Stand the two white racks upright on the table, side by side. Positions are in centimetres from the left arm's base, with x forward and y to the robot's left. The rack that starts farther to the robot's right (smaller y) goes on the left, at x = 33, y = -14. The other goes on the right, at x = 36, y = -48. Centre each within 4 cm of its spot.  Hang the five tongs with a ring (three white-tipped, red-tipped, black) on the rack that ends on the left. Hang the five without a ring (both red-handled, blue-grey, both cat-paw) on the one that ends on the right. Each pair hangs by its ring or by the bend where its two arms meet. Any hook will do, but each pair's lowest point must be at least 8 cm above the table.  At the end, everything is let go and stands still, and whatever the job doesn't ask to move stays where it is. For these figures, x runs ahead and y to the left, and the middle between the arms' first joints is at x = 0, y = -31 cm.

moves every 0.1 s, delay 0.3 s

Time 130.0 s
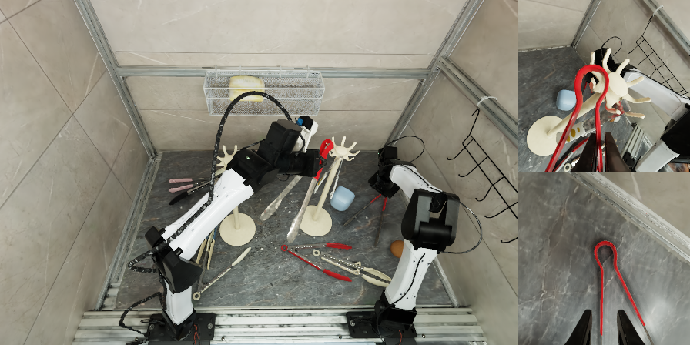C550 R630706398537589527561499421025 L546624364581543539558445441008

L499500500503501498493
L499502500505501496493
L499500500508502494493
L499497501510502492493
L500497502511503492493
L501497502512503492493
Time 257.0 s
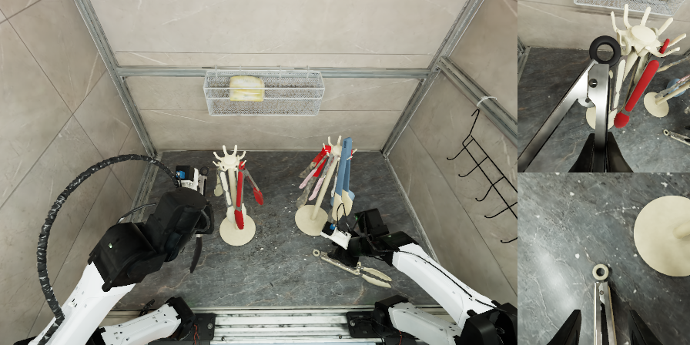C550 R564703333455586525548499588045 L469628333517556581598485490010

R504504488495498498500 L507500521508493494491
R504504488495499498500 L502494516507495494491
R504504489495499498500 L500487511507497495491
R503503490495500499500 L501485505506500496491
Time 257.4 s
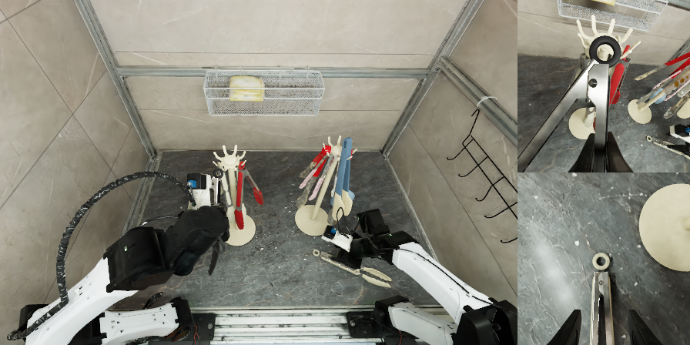C550 R566705332457587523543498590045 L477628332520548586597479489010

R503502493497500499500 L500487503505500497491
R502501496 L499489502504500498491
L498490501504500498491
L498491501504500498491
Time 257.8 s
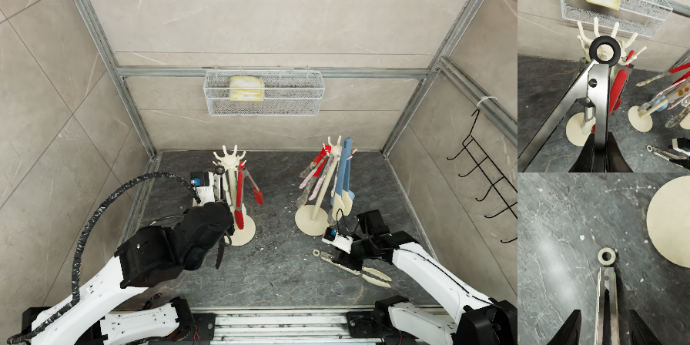C550 R567706330458588519542500591045 L478628335518545587597477492010

L497493501503499499491
L497496501
L498499501
hold
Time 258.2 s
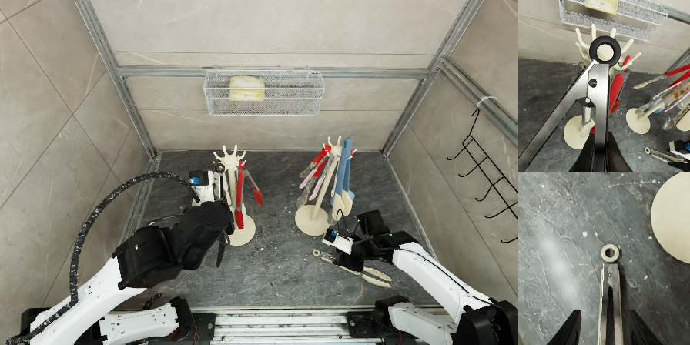C550 R567706329458589518542502591045 L479627335520543588596476490010

hold
hold
hold
hold
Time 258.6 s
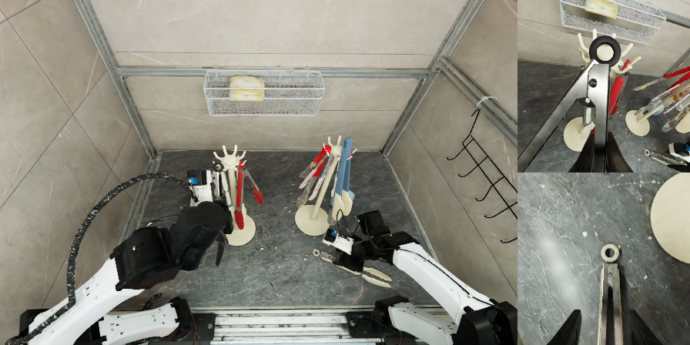C550 R567706329458589518542501591045 L478626335519542589597476491010

hold
hold
L503505503
L505510506
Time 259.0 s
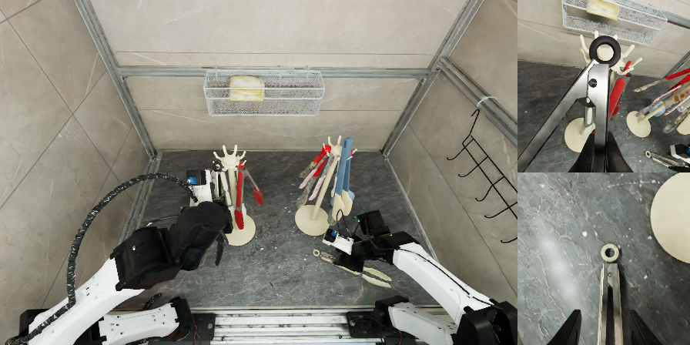C550 R567706329458589518542501591045 L478626336518541589597476491010

L506513508
L507513509
L508507506
L508503503500503498491
L507501500500504498491
L506502500499503499491
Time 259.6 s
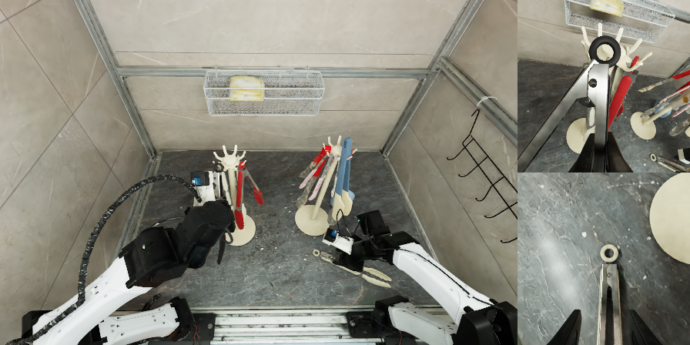C550 R567706329458589519542501591045 L478629338515542590597478494010

L505503500499503499491
L504502500499503499491
L504502500
L503502499
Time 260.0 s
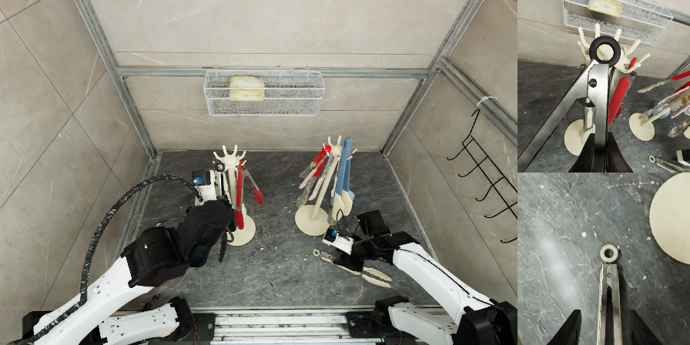C550 R567706329458589519542501591045 L479629339516541590597477493010

L502501499
hold
hold
hold
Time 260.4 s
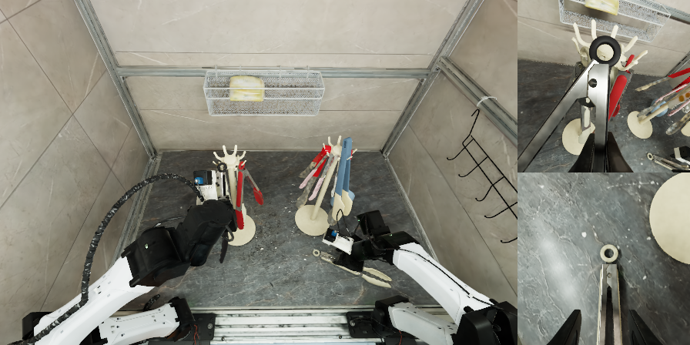C550 R567706329458589519542501591045 L480630339519542589597476491010

L499504503
L499508506499499501491
L500511507
L502511507
L503508505
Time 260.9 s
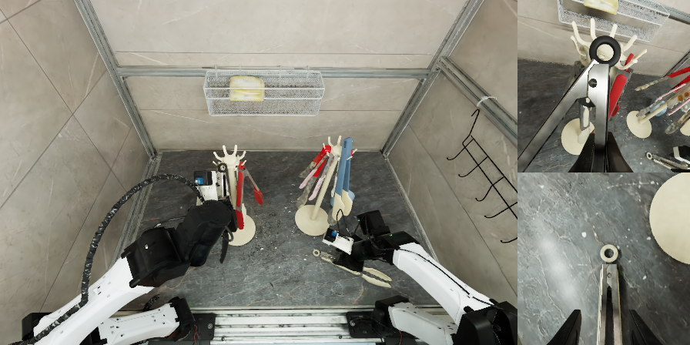C550 R567706329458589519542501591045 L480631339519542589597476491010

L502503503
L501498501
L500497501
L500498501
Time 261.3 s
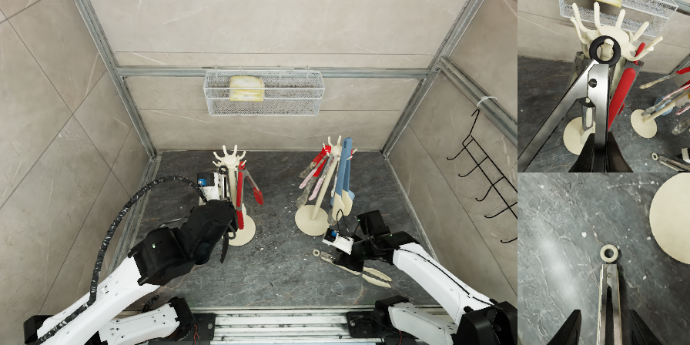C550 R567706329458589519542501591045 L480635341518543588597477492010

hold
hold
hold
hold
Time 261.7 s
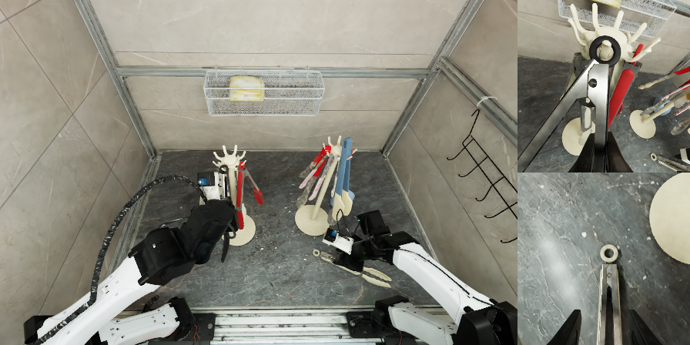C550 R567706329458589519542501591045 L480634341518543588597477491010

L500502502502500499491
L501504504504501499491
L502506506507501498491
L504506507509502497491
L506503509512501495491
L506502511515501494491
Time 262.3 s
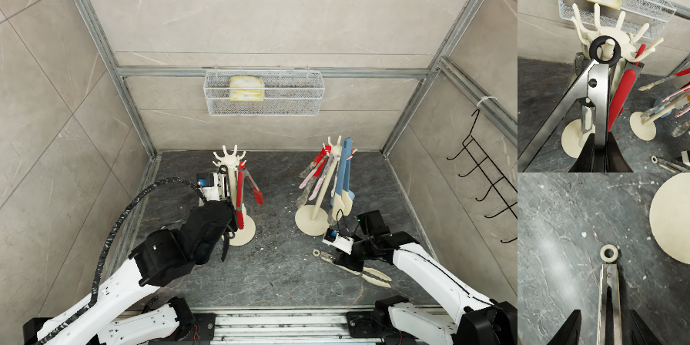C550 R567706329458589519542501591045 L480636341518541589597476491010

L506502512516501494491
L505501513516500494491
L505500512515500495491
L505500512515500495491
